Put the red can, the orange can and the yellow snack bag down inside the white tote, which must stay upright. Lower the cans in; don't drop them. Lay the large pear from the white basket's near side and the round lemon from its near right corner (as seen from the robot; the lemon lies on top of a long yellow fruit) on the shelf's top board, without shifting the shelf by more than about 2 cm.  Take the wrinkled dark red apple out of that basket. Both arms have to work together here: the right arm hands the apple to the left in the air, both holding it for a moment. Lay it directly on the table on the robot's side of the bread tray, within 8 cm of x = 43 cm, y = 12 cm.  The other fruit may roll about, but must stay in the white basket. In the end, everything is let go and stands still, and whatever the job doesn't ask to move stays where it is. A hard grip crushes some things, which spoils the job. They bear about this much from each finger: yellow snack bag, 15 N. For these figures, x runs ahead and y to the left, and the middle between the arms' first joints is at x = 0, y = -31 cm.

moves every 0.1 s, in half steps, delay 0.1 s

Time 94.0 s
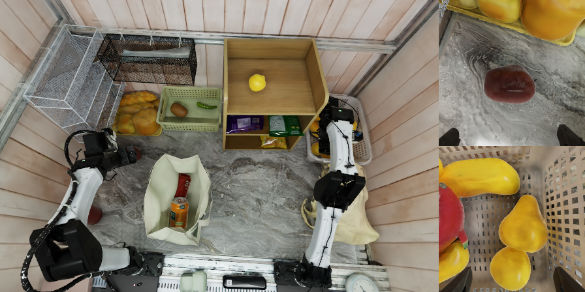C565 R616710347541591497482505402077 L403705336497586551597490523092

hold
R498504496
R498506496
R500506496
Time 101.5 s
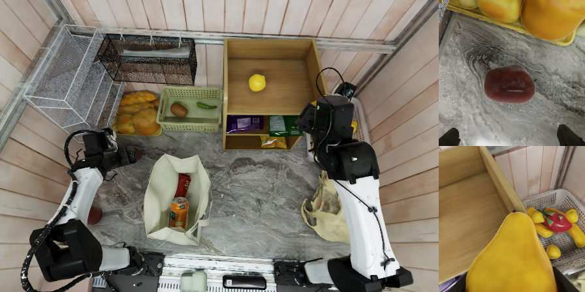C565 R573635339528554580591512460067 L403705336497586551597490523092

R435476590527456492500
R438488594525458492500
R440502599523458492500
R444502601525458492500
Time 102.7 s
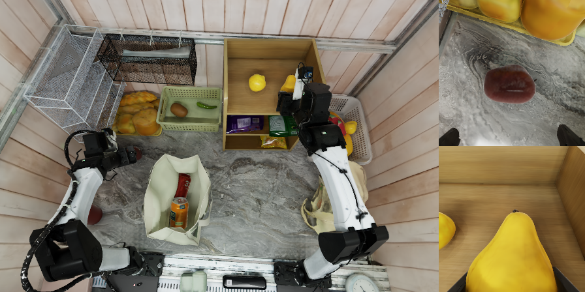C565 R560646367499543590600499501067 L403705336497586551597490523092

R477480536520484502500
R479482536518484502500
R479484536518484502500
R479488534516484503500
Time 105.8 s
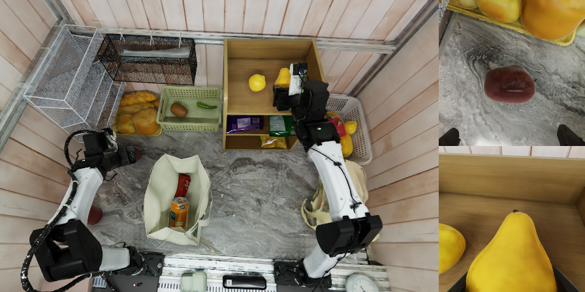C565 R557646374489535593599499512072 L403705336497586551597490523092

R500496498500500500515
R500496498
hold
R500496498
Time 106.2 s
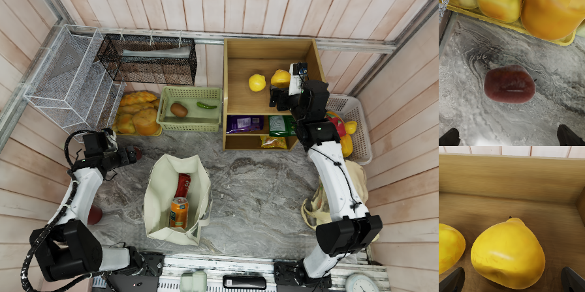C565 R557646374489535593599499512091 L403705336497586551597490523092

R500486478500504498500
R502476456500506496500
R502472428501508490500
R500472402501506484500
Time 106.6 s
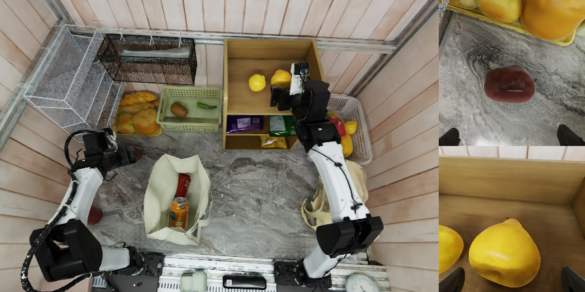C565 R558644373492534594600498509091 L403705336497586551597490523092

R494482406500504482500
R494502410500500474460
R499528414499500466460
R501544420497498462460
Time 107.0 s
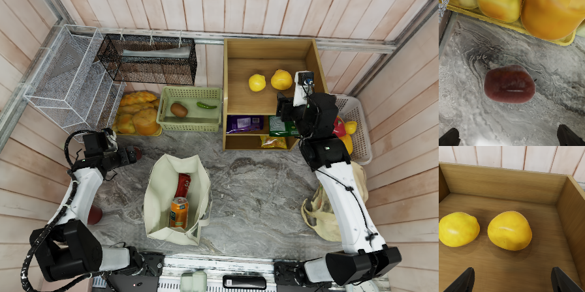C565 R557638358496532595599491508062 L403705336497586551597490523092

R500548426502494456460
R502546430508492453463
R502540448509494461483
R500546458509492459500
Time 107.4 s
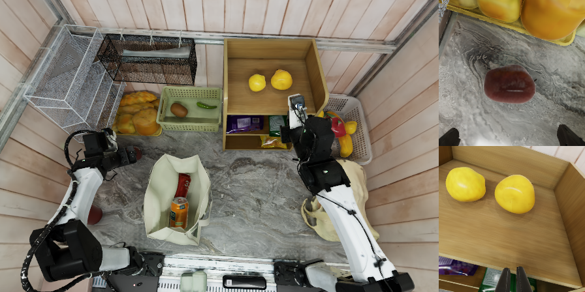C565 R558646345499533594596472511005 L403705336497586551597490523092

R501554464510490455500
R501556468507490461500
R500562472507490459500
R498560476510488457500
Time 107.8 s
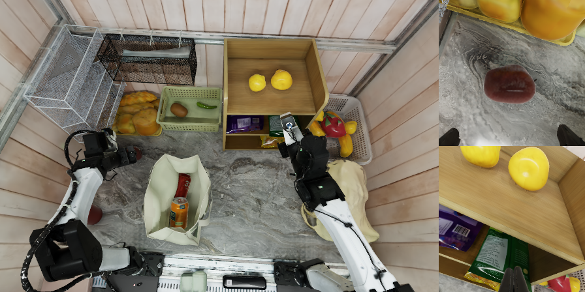C565 R559655340501532595588455514003 L403705336497586551597490523092

R498558476509490463500
R498566478509488459500
R498564480511488459500
R498558482509490463500
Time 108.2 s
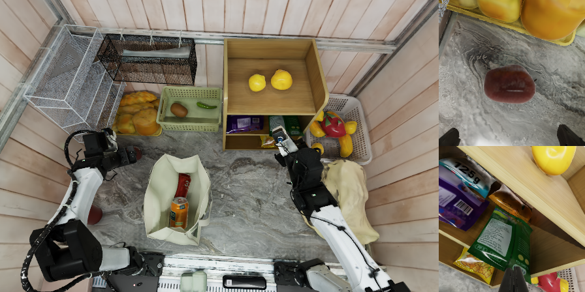C565 R559665337501530595578440518003 L403705336497586551597490523092

R501564484509490459500
R501566488510488457500
R499564488509490461500
R501578494505490459500
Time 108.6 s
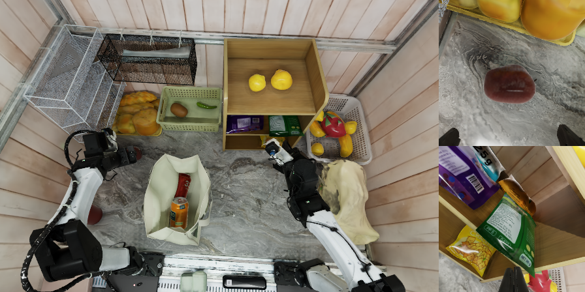C565 R560675334501526596565426520003 L403705336497586551597490523092

R502584502504490455500
R502578502505490461500
R503582508502490458500
R507578517506490455500
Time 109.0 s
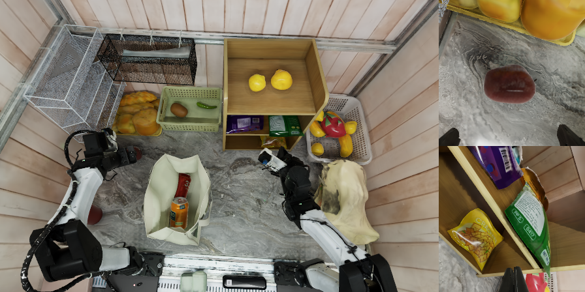C565 R560686334501526597549416522003 L403705336497586551597490523092

R507562515507492461500
R510568521505492459500
R508560525507490459500
R508554527507490461500
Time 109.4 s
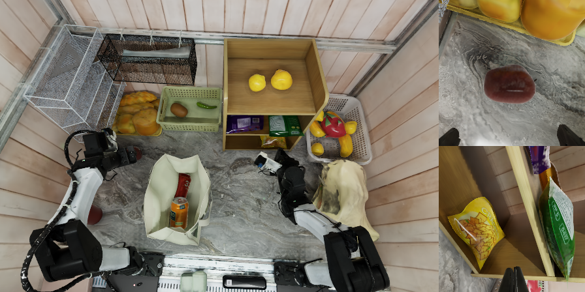C565 R561696339503524597532408522003 L403705336497586551597490523092

R506550528505490465500
R500528528509490469500
R498520528510492473500
R498520524508492477500
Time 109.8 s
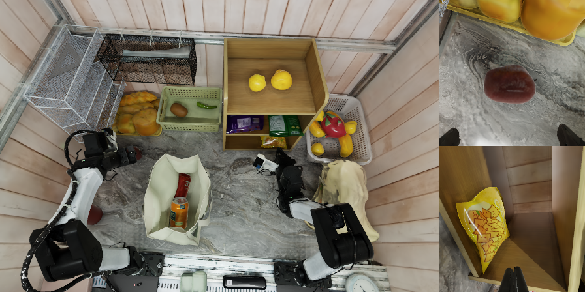C565 R563705343503523597516404522003 L403705336497586551597490523092

R499516514505494484500
R501518510503496486500
R501518508501496488500
R501524508499496486500
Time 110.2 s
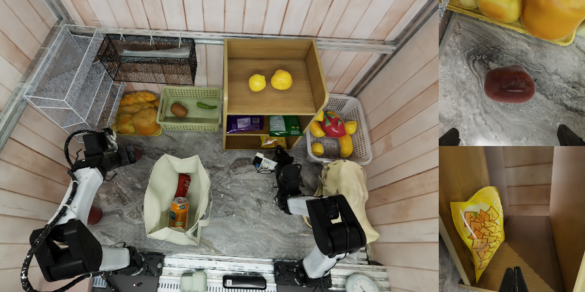C565 R563706346503519598508402519003 L403705336497586551597490523092

R501528508499496486500
R501530508499496486500
R501530506499496488500
R500524502497496492500
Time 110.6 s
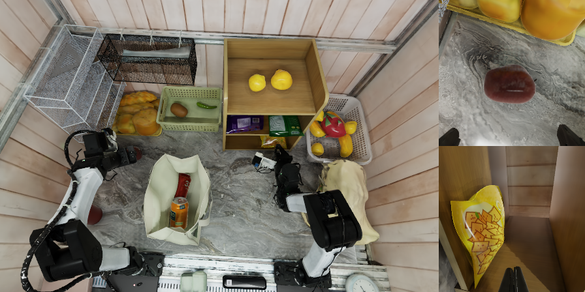C565 R563708348504518598503402518003 L403705336497586551597490523092

R498516500498496494500
R498514498498496496500
R498514496
R498518496
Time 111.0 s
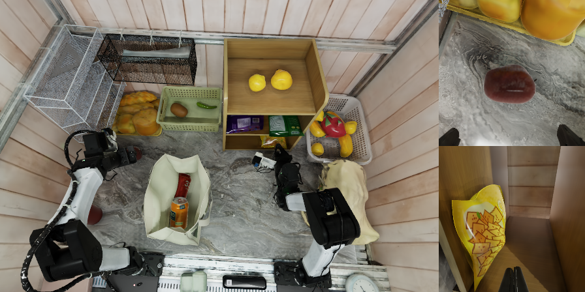C565 R564708349503518598502402518003 L403705336497586551597490523092

R498518494
R499518494
R499516494
R500510496
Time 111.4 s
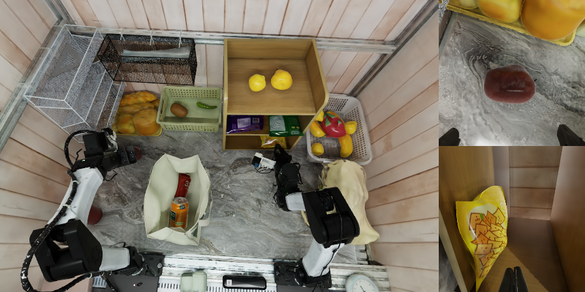C565 R563709349502518598500402518003 L403705336497586551597490523092

R500508496
R500508496
R500508496
R500508496
R500506496
hold
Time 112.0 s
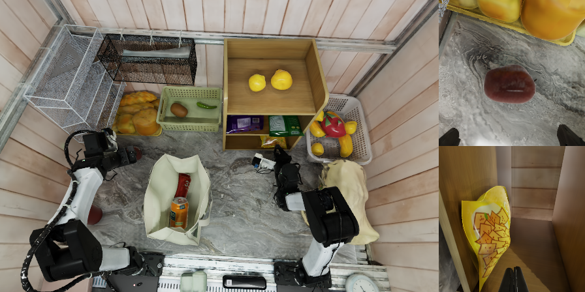C565 R563710349502519598500402519003 L403705336497586551597490523092

hold
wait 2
R500502522
R502506544
R502504566
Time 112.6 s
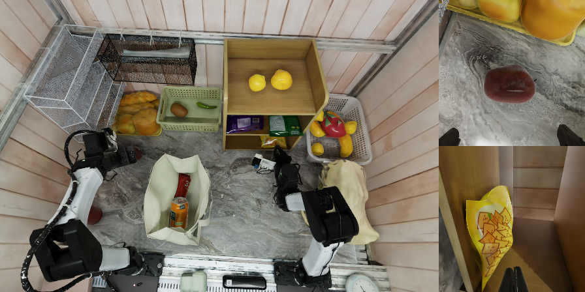C565 R563712349502520598500402520003 L403705336497586551597490523092

R503498578
R502498576
R502504574
R501512562494498499500
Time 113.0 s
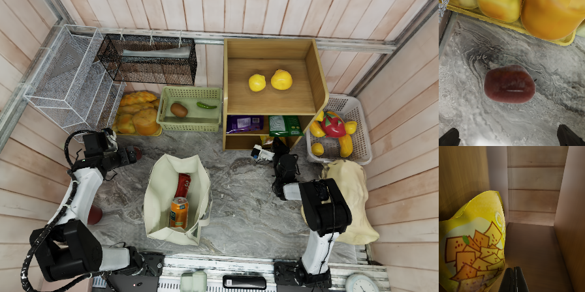C565 R564711360502517599501401517003 L403705336497586551597490523092

R502516552494498499500
R501518532494498499500
R500518518
R499512494
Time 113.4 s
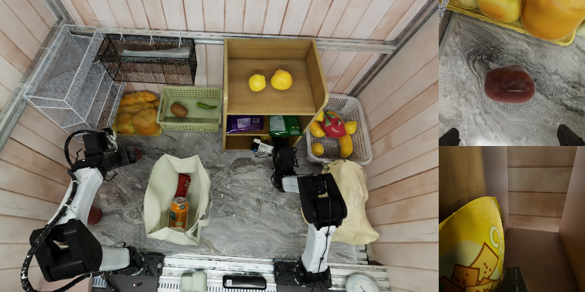C565 R564713367502518598500402518003 L403705336497586551597490523092

R498508478
R497508462
R496508452
R498506448494500499500
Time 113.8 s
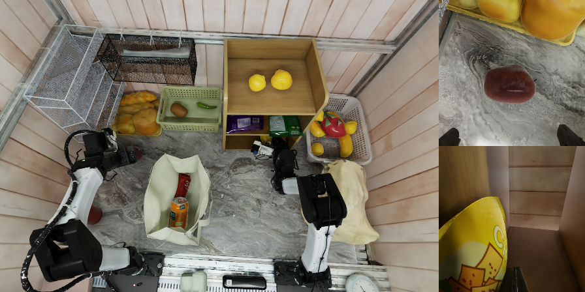C565 R564714364502516599500401516003 L403705336497586551597490523092

R496506448492500499500
R492506449492500499500
R490506449492500499500
R495496464496500500500
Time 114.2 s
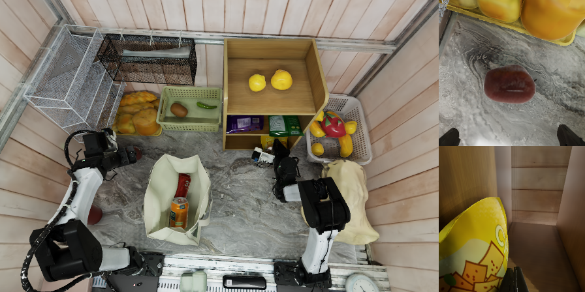C565 R564714356501516599500401516003 L403705336497586551597490523092

R500486478
R501476490500502500500
R499466492
R498466478
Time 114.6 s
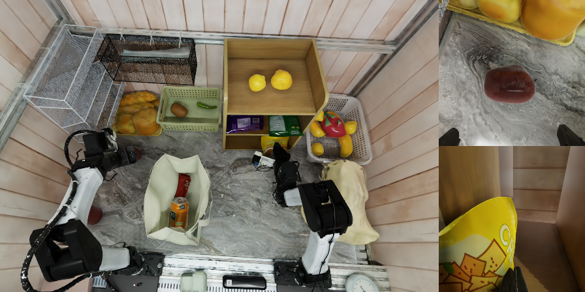C565 R564713353501517599500401517003 L403705336497586551597490523092

R499466464498502500500
R497480446
R497490440496500500500
R497496436494502501525
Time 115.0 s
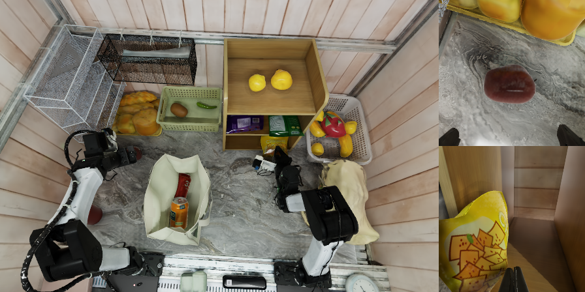C565 R564713346501520598499402520003 L403705336497586551597490523092

R497488438494502502525
R497482460494502504540
R498490480490502505532
R500512498488504505535
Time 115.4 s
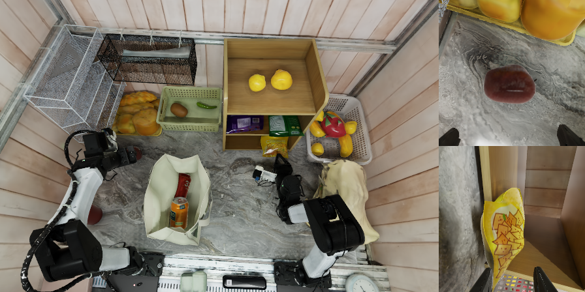C565 R563714337501525597498403525048 L403705336497586551597490523092

R498532504486504503519
R499538508490504503509
R497544514492502503500
R498528524500502502500
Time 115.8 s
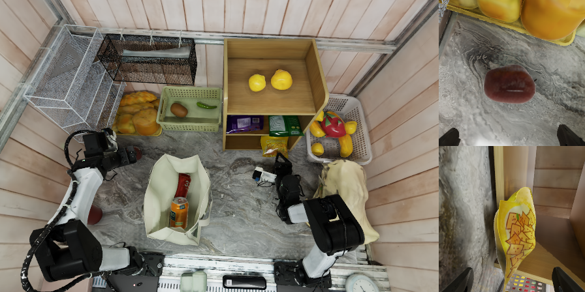C565 R564719336501531595499405531075 L403705336497586551597490523092

R497502536508502503500
R500494542510502503500
R497494540508502503500
R499496540508502501500
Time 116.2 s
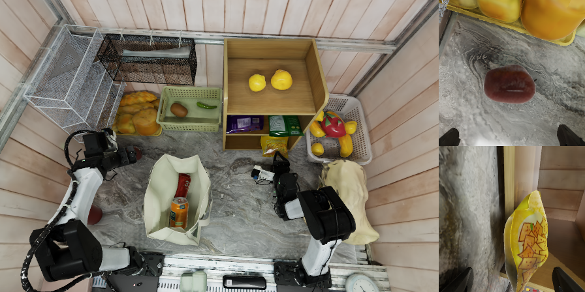C565 R563722340501529596499404529075 L403705336497586551597490523092

R501496540508502501500
R503496540508502501500
R505496536506502501500
R505498530504502500500
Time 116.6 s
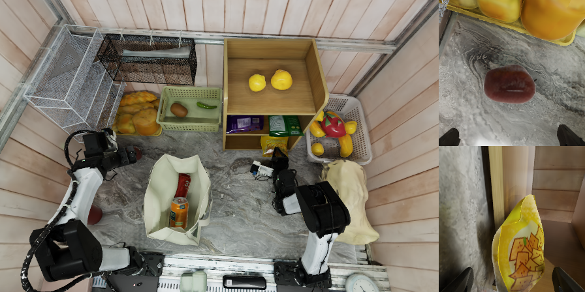C565 R563721345501525597500403525075 L403705336497586551597490523092

R504498526504500500500
R502496524
R502494526504500500500
R502494524
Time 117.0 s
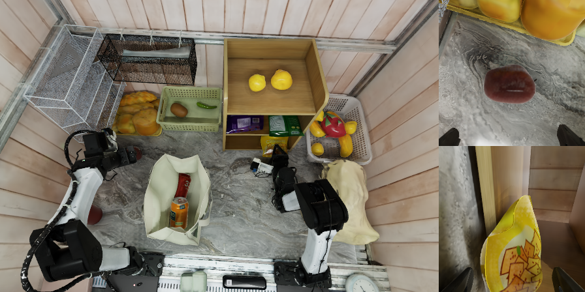C565 R563721348502522597500403522075 L403705336497586551597490523092

R502494520
R501496514
R501498512
R501498512
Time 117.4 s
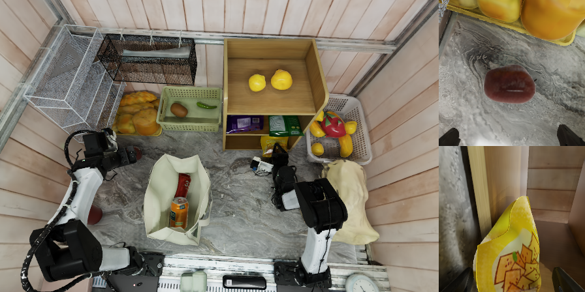C565 R563721349502521598500402521075 L403705336497586551597490523092

R501496512
R501498510
R500502504
R500504500
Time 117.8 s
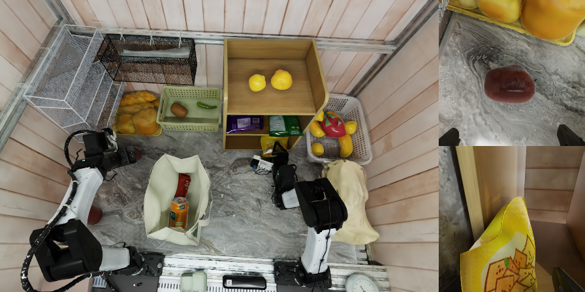C565 R563720350502520598500402520075 L403705336497586551597490523092

R500504500
hold
hold
hold
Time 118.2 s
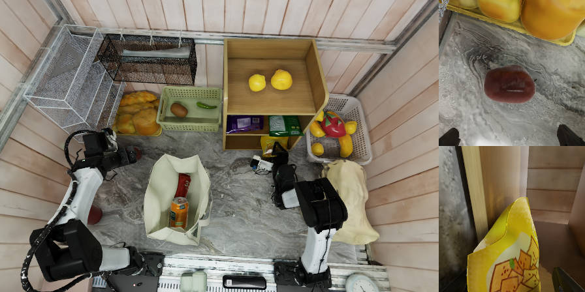C565 R563720350502522598500402522075 L403705336497586551597490523092

hold
R500498500502500502495
R500498500502500502495
R500498500502500502495
R500498500502500502495
